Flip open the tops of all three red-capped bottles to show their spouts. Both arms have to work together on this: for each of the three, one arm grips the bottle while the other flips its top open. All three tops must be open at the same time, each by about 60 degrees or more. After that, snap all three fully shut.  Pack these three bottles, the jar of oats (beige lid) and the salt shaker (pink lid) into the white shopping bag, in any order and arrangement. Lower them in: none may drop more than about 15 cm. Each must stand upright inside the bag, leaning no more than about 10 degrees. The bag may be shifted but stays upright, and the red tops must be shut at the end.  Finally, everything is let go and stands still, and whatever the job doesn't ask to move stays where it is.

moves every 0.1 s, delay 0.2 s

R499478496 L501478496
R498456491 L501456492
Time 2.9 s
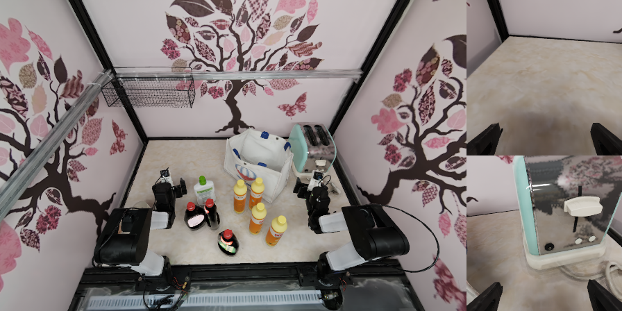C549 R587691374518527595598503481090 L423694375480537590598503521089

R489440481499493498500 L503444489499505500500
R481441474495488496500 L503447487497510499500
R474469469488484493500 L507476484490514500500
R472492468482482491500 L509498481485515500500
R473503470481482491500 L514504482485516500500
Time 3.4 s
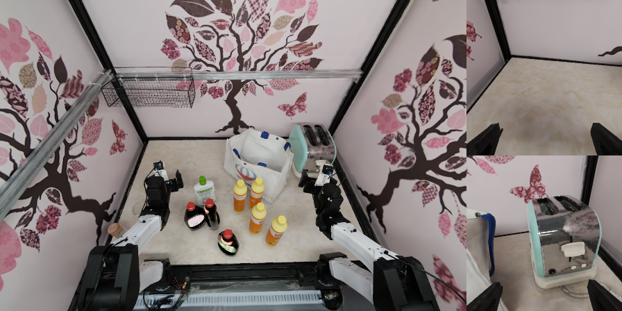C549 R585666368513516598599505486090 L423673372483531594599501517089

R472499470483481491500 L515497483488516500500
R470489470487481492500 L516488484491516499500
R472486472490482493500 L515485486493515499500
R471486472490481493500 L516486484493516499500
R470486472491481493500 L517487483493516499500
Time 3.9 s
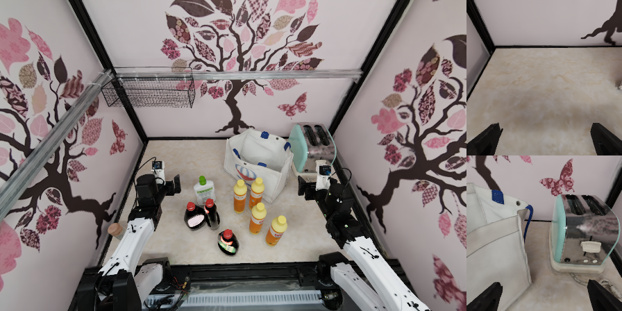C549 R575658357493528596600496508090 L427670366499544590600501500089

R472486475492482494500 L515489483494515499500
R471486475493481494500 L517487483495515499491
R470484475493481494500 L517487481495516499491
R473485478495483495500 L516487484496514499495
R471484478495482495491 L517485482496515499486
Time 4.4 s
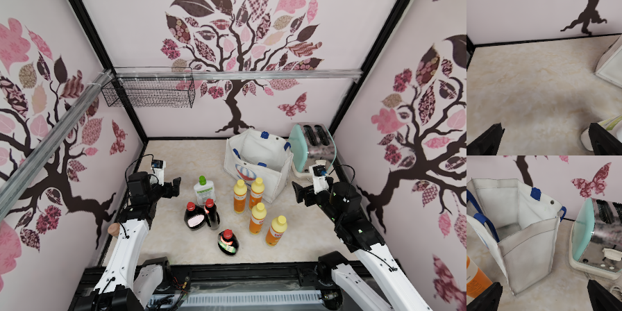C549 R564651349474536590595491531090 L431666361514550585599499484083

R470486477494481494491 L518485480496516499486
R474489481495484495495 L515487482497513499493
R472488480495482495495 L517487480497515498487
R470489477495480495495 L519487477495516498487
R476490481496484496500 L515488482497513498493
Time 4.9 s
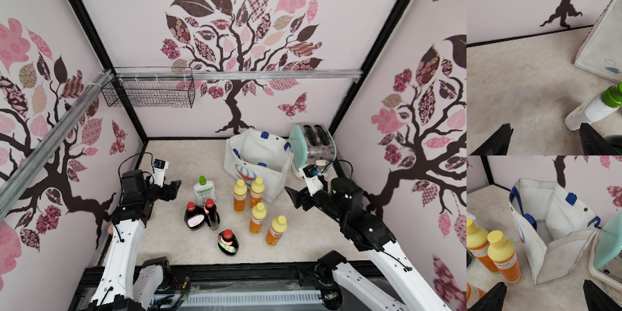C549 R552645341456542579585489552080 L436662355528554579595497469064

R473491479496482496494 L517487480497515498487
R471492477496480495494 L519489477495516498487
R463491473495476494492 L521486473495518497481
R461492472495475494495 L523485472495519496486
R461496470495475495492 L523489469494520496480
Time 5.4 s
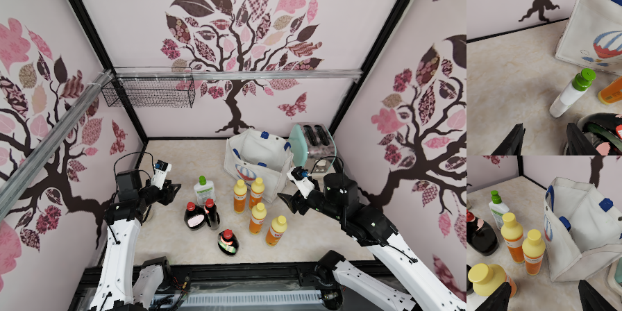C549 R540642334442549564569489571070 L442658348541558571589493454039

R462499470495475495494 L524491468493520495487
R463500469495475495492 L524492467493520495484
R463499469496474495495 L525492466493520495490
R475498477497481497500 L519494474495515495500
R476501477497481497500 L519493473495515495496
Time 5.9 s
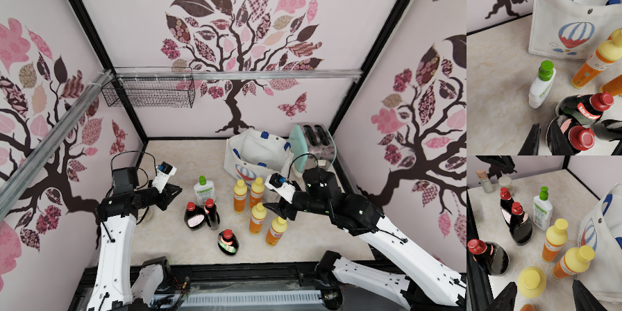C549 R524642325429559539542491590058 L448654339556561556577488437007

R473500474497480497500 L520493471495517494500
R477498478498483498500 L517492477496514495500
R477502479497483498500 L517493476496514494500
R480503480497484498500 L517493476496514494500
R477502479497483499500 L518492476496514494500
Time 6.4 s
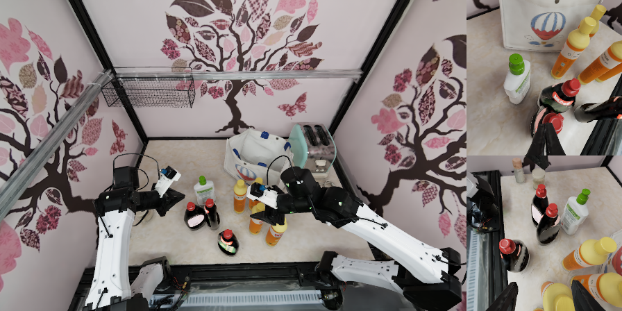C549 R513645318426565519520494598057 L453653332565562543566482427000

R484500483498487499500 L515492481498510495500
R488499485498489500500 L514492482498509495500
R489497487499489500500 L512492484498508495500
R488498487498489500500 L512491484498508495500
R489500488498490500500 L511491486498508495500
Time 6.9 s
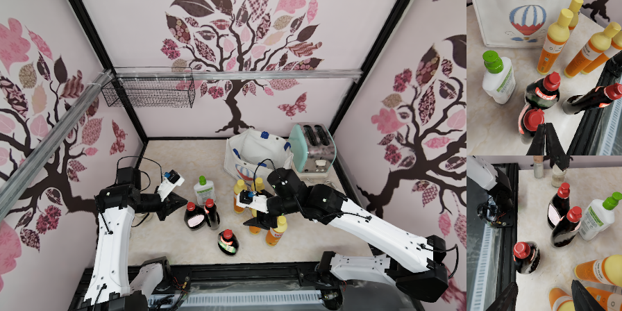C549 R506649313426567506505497600057 L456653326571563533557478421000

R492500488498491500500 L510492487498507495500
R493498488499492500500 L510492488498506494500
R492497489499492500500 L510492488498506494500
R492498489498492500500 L510492488498506494500
R493497491498494500500 L509492490498505495500
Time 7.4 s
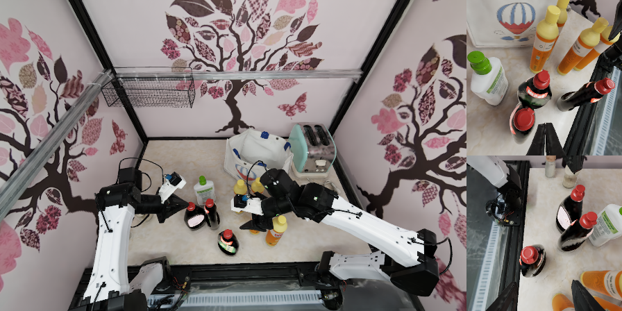C549 R503651310427569498497499600057 L458652324573562528552477418000

R496496491498495501500 L508492492498504495500
R498494492499496501500 L507491493499503495500
R499494494499497501500 L507492494499502495500
R499494494500497501500 L507492494499502495500
R499494494500497501500 L506492495499502495500
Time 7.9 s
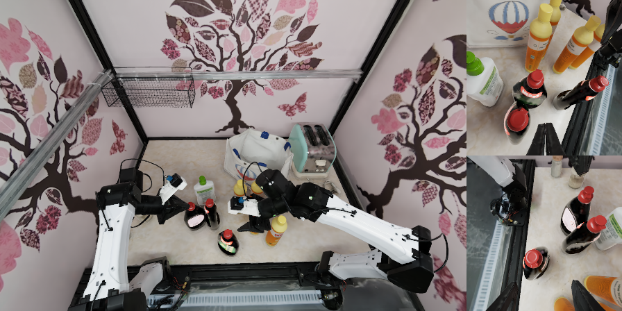C549 R501652309428569495493500600057 L459652322574562525549476416000

R499494494500497501500 L505493495499501496500
R499494496 L504495497
R500496497 L502498498
R500499498
R501501499
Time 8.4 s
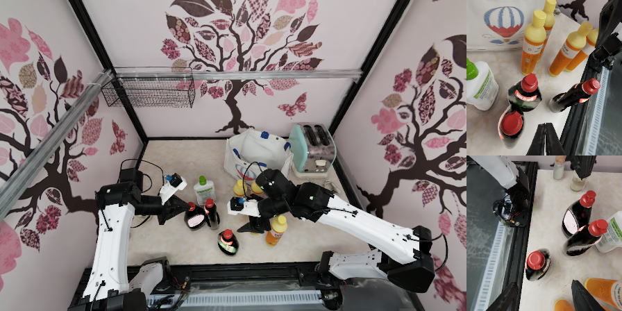C549 R501650308427568494491500600057 L460651321577559523546473416000

hold
hold
hold
hold
R498503500 L512503496495499495500
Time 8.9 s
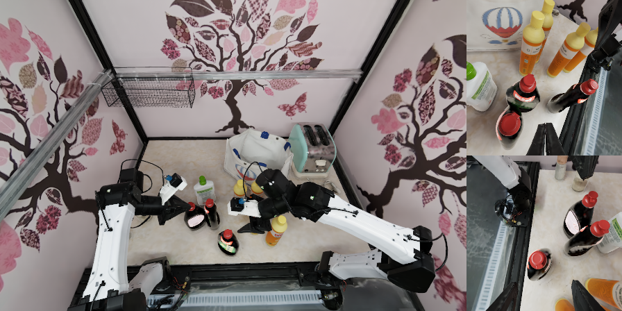C549 R501650308427568493490500600057 L460650321577559523546473416000

R496505498500499499500 L525505491489497490500
R495508497 L534507487484496485500
R494509497 L534507488481494482500
R494510499500499499500 L531505493480492481500
R494512499 L529504495479492481500
R495515500500500498500 L527501495479493481500
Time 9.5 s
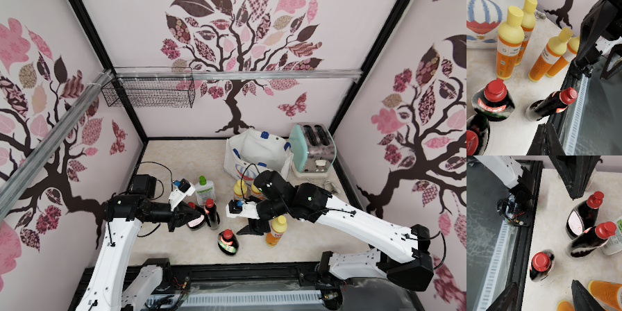C549 R500651306428569491488501599057 L471652314585551515541455421000

R495515498501500498500 L525499496479494481500
R495515499501500498500 L522498496479495481500
R495515500 L519497497480496482500
R497514503501501498500 L514495501486496486500
R497514503501501498500 L512494502488497487500
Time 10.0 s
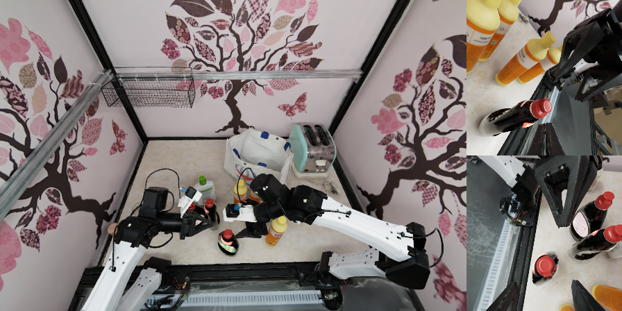C549 R498653304429569489485501599057 L481655307594534507531427439000

R497514503501501498500 L510494501489497488500
R498514503502501498500 L509497499490498489500
R498513503 L507496501493498492500
R499512503 L506496502494498492500
R499513503502501498500 L506497501494498492500
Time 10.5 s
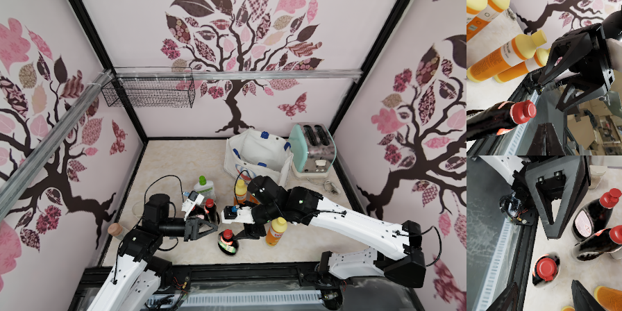C549 R497656304430570488484502599057 L485655304598521503520413454000

R499514503501501497500 L506500499493499491500
R499514503501501497500 L506499499493499491500
R499513503 L504497502496498493500
R499511503 L502495504500498495500
R500510503 L501495505502497497500
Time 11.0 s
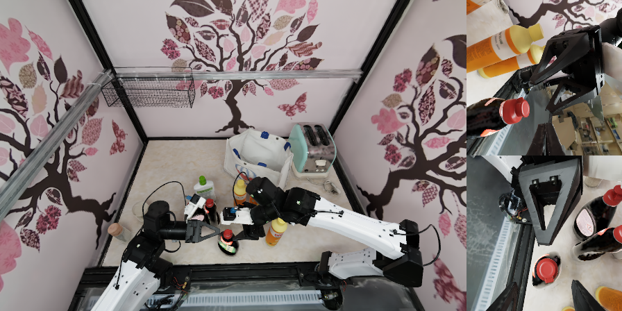C549 R497658304431571487484502599057 L487656302599513500512407466000

R500509503 L501498505503497498500
R500509503 L501500505503497498500
R500509503 L501501506504497499500
R500508503 L501501506503497499500
R500505502 L500499505503498500500
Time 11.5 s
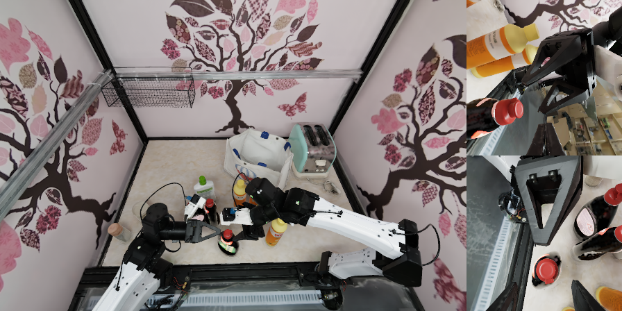C549 R497659304431571488484502599057 L487654301600510500509406468000

R500502502 L500500504
R500500501 L500501502
L500500502
hold
hold
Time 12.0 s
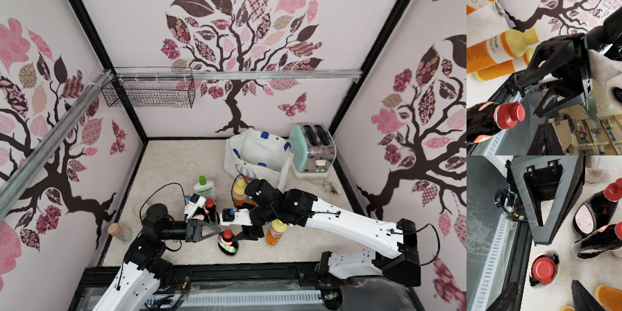C549 R497660304432572489485501599057 L487654302600509502509406466000

hold
hold
hold
R502498500500497502500 L496499501496496499500
R503496501500495503500 L493499502493493499500
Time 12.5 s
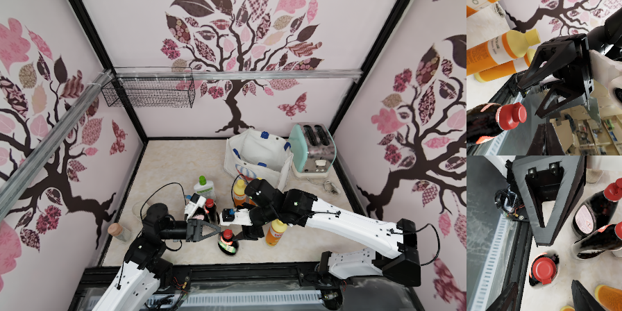C549 R497660304432572489485501599057 L487655303599510502510407465000

R504494500499493504500 L491499502490490499500
R501495499499492504500 L491503504487489499500
R499497497498491504500 L491506505485489500500
R497500495497490504500 L490508506484488500500
R497500496497492503500 L492509505486491500500
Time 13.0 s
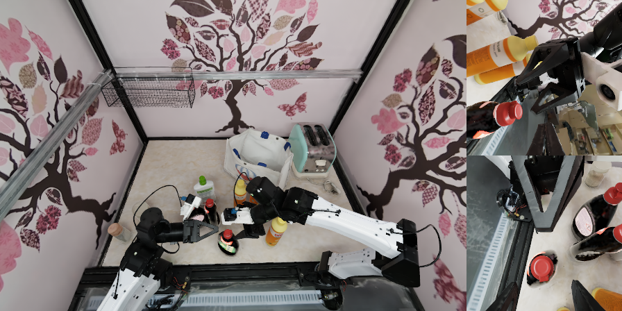C549 R497660305431571486480499598057 L485652303599508509510405470000

R498498496498495503500 L495508503489494500500
R499496496498496502500 L498508502492497500500
R499496497498498502500 L499507502494498500500
R500496498498498502500 L499506501495498500500
R500496498 L499506501496498500500
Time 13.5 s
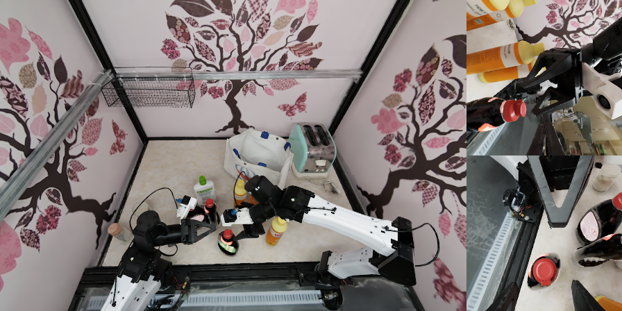C549 R497661305431569481474500596057 L483653304598509516512403480000

R500497499 L499505501497499500500
R500497499 L499503500
R500498499 L500502500
hold
hold
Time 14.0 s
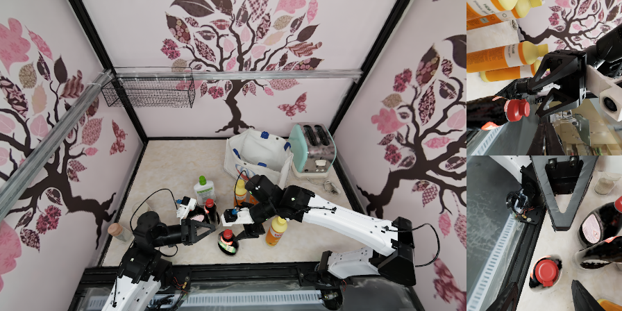C549 R497660304430568479472501596057 L483654304598509518513402483000

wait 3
R496507501
R492514501
R491516501
R492520500
R493518500
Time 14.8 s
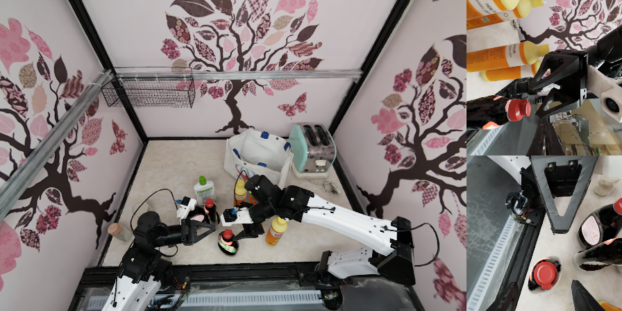C549 R496661304429567479472500596057 L483655304598510518513402484000

R492516499
R493513498
R494513498
R495513499
R495515499
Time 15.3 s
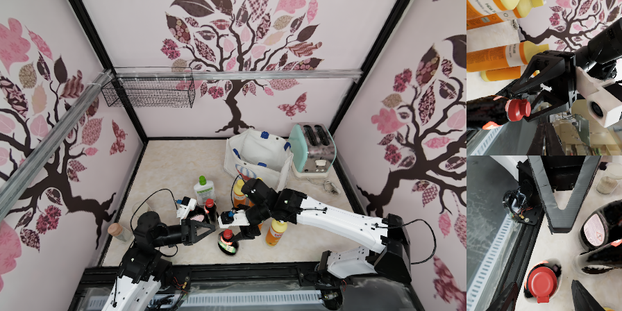C549 R494666305429567478471501596057 L483655304598510518513402484000

R495515499
R496514499
R497511500
R498508500501502498500
R498508500501502498500
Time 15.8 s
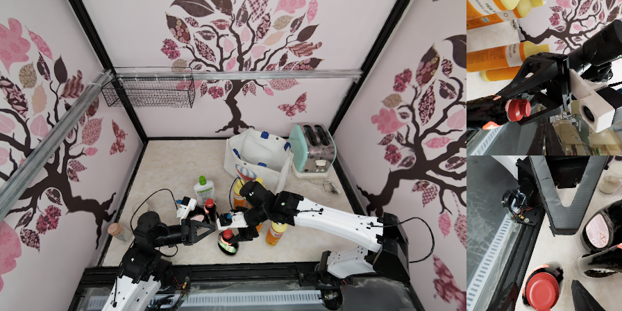C549 R492668304429567478471501596057 L483655304598510518513402484000

R499508500501502498500
R499508500501502498500
R500507500
R500505501
R500502501
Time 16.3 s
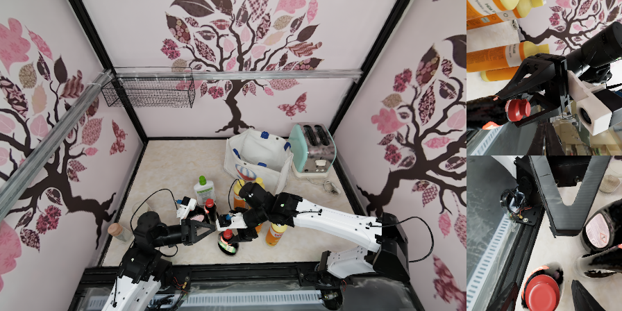C549 R492670304429567479472500596057 L483655304598510518512402484000

hold
hold
hold
R500500499499500500460
R500500499499500500460
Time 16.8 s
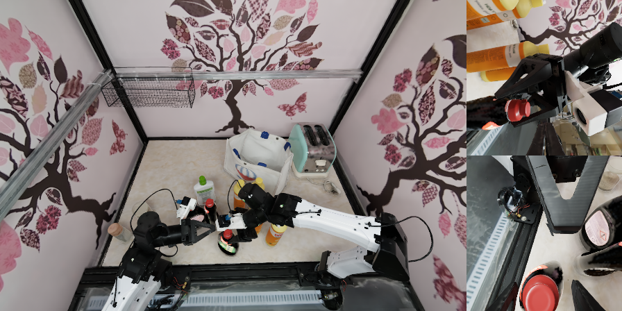C549 R492670304430568480473500596057 L483655304598509518512402484000

R500500500500500500462
R501500500500500500471
R501500500500500500471
R500500500500500500471
hold
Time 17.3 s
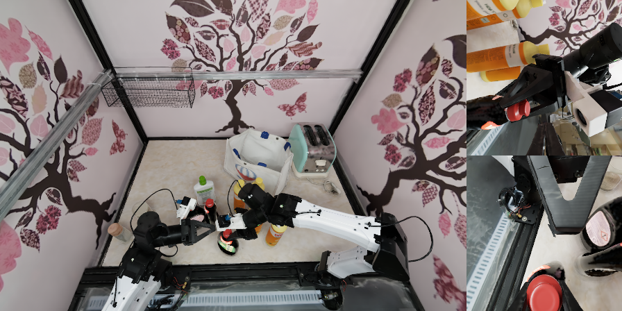C549 R492670304429568480473500596029 L483655304598509518512402483000

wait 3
R501492500
R501486500
R500482500
R503481498500501500490
R504480497
R505479495501502503490
R507478494501503503490
R508477493501503503490
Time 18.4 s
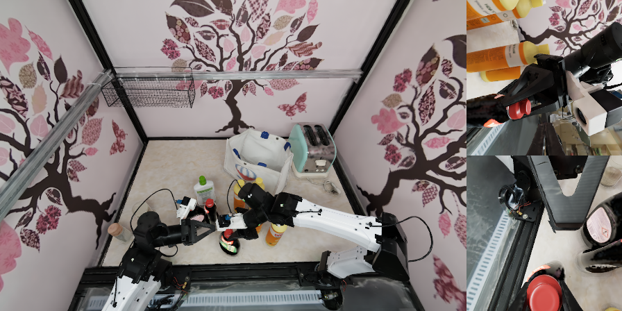C549 R493670304431570480474502597029 L483655304598509518512402483000

R507476492500503505490
R505476493501502506490
R501476495501501507490
R498476496501500507490
R496476498501499508490
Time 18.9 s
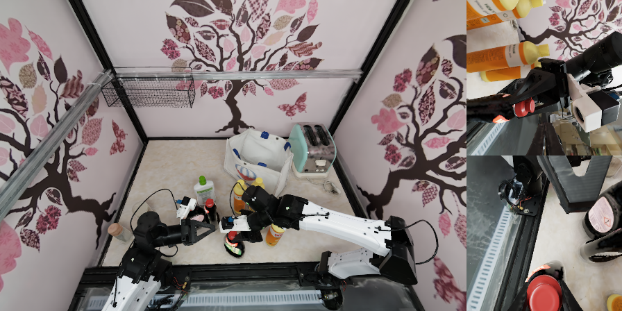C549 R497670302434573483478503598029 L483655304598509518512402483000

R496476498501499508490
R496476498502499508490
R496476497502499508490
R495476498502499508490
R494478499502499508490
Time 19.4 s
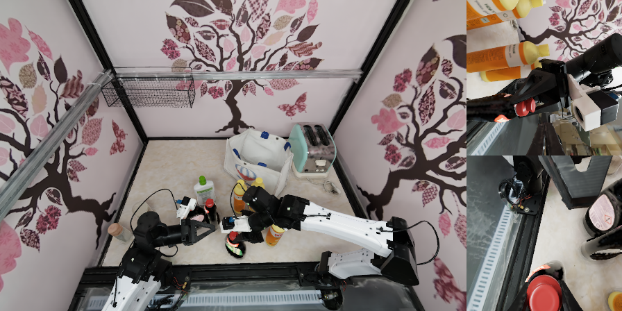C549 R497670302434573483479504598029 L483655304598509518512402483000

R493483501501499507490
R492487501501499505490
R492489501501498505490
R493490501501498504490
R495494500500499503490
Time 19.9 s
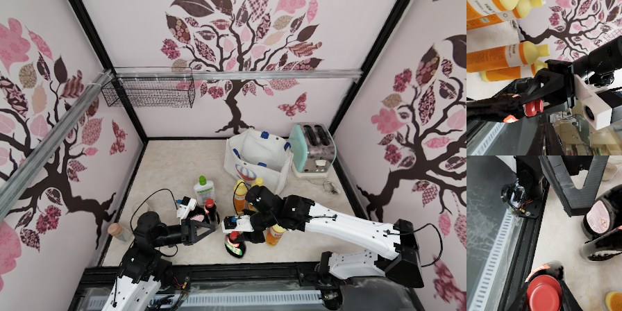C549 R497666301431571484479502598029 L483655304598509518512402483000

R497499500
R499502500
R500503500
R500503500
R500503500
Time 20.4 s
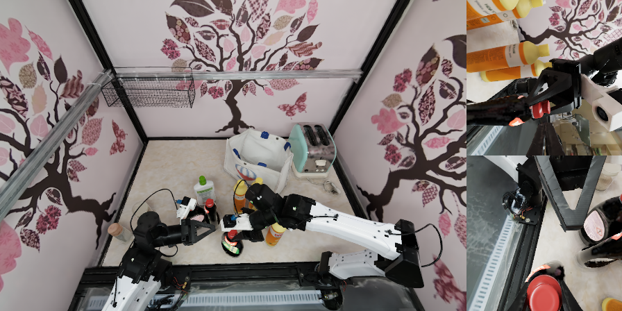C549 R496663301429568484478501598029 L483655304598509518512402483000

R500503500
R500503500
R500503500
R500503500
R500503500
R500510500
R501517500 L499500500
R501520500 L504506495
R503520499 L507511490
R502514499 L509514489
R501509500 L505509497498497500500
R501507500 L503507503497494500500
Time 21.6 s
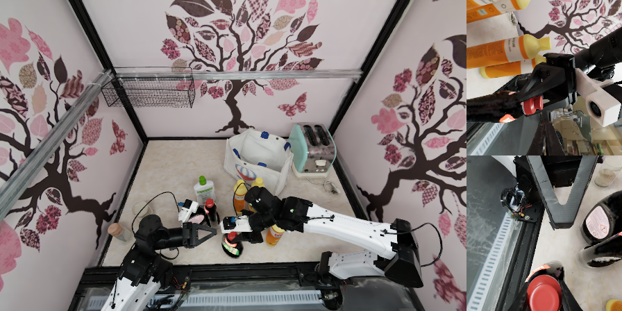C549 R496668301429569483478501598029 L484657301599509514512402482000

R501508500 L503506503498494500500
R502510499 L503506501498495499500
R503511499 L503506501498496499500
R503511499 L503505503498495499500
R503510499 L503504502499495500500
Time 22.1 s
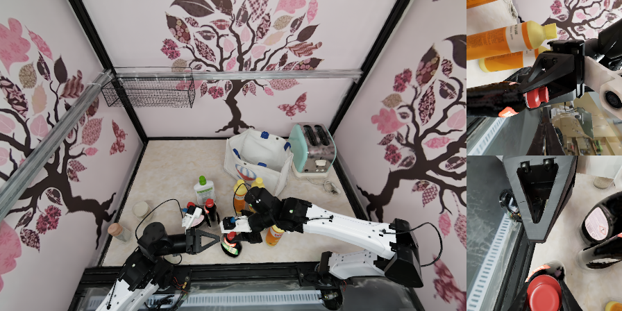C549 R495668302428568484478500598029 L486661298599509513512402482000

R503510499 L503503501499496499500
R503509499 L501502503499495499500
R503509499 L500502506499495500500
R503508499 L500499506499496500500
R503508499 L499499505499496500500
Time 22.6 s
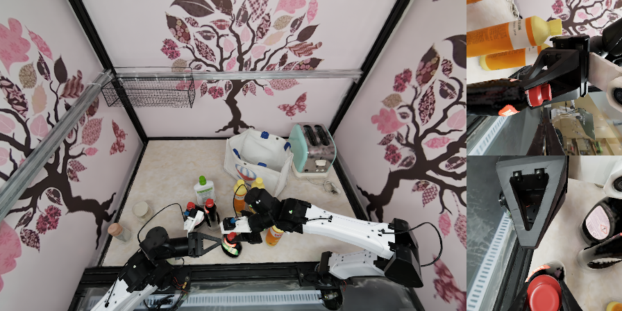C549 R495669302428568484478500598028 L488663296599509514512402483000

R503507499 L500499504499497500500
R502504499 L500499504
R502504500 L500499502
R502504500 L500499502
R502503500
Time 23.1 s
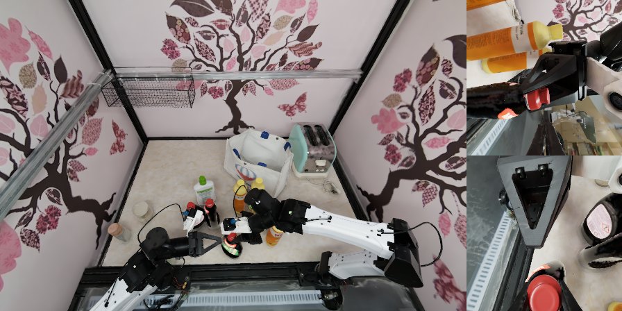C549 R495670301428568484478500598028 L488663297598509517512402483000

R502503500
R503504500
R503504500
R503503499
R503503499 L500498499
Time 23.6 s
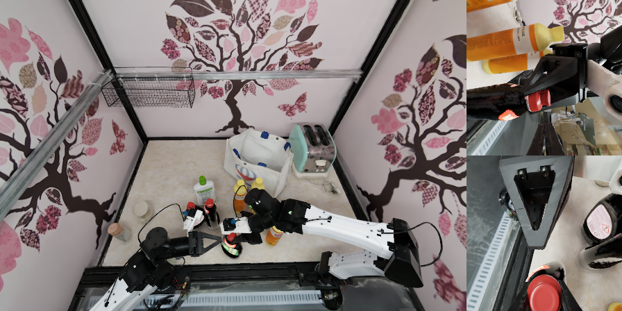C549 R495670301428568484478500598028 L488663298598510518513402484000

R503503499 L500498499
R503503500 L500498499
R503503500 L505498504
R503503499 L511499508
R503503499 L513499509
R503503499 L512498507
R503503500 L508495505502499497500
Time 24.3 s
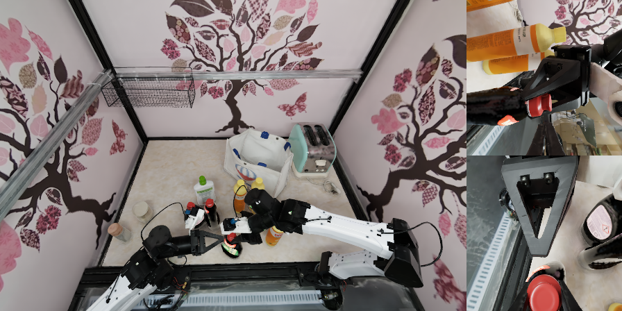C549 R495670301428567484478500598028 L490664299598511517514402486000

R503503499 L506496504502499497500
R502503499 L505499504
R502503499 L505501504
R503503500 L505503503
R502503500 L505504503
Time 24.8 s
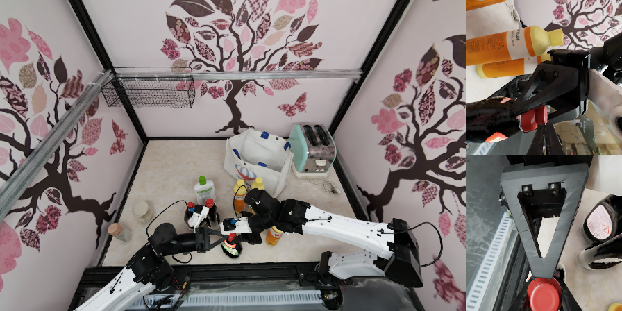C549 R495670301428567484478500598028 L493662300598509517512402484000

R502503500 L504502502
R501503500 L504501502
R500503500 L504500502
R500503500 L503499502
R500503500 L503499502
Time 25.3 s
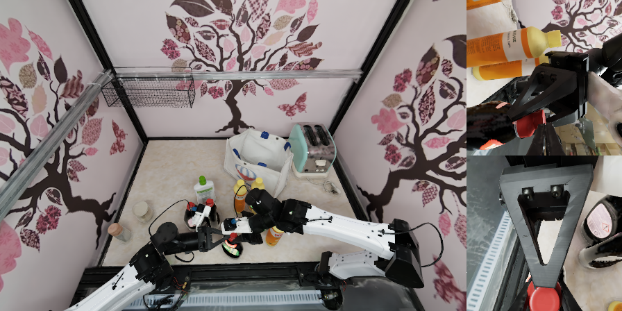C549 R496670301428568484478500598028 L495661301598508517511402484000

R500503500 L503498502
R500502500 L504497502
R500502500 L505497502
R500503500 L506498502
R500502500 L507499502
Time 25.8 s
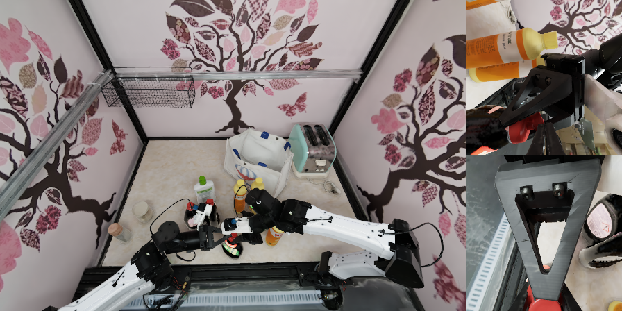C549 R496670301428568484478500598028 L496660301598508517511402484000

R500502500 L508501502
R500502500 L508503502
R500502500 L508505503
R500502500 L507506503
R500502500 L505506502
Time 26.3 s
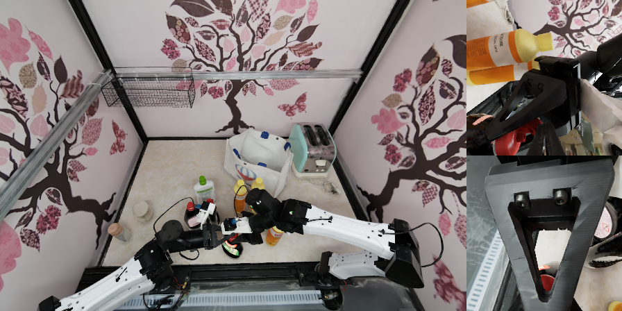C549 R496670301428568484478500598028 L499658302598507517510402483000

R500502500 L502506502
L500507501
L500507501
L494506500
L488506498
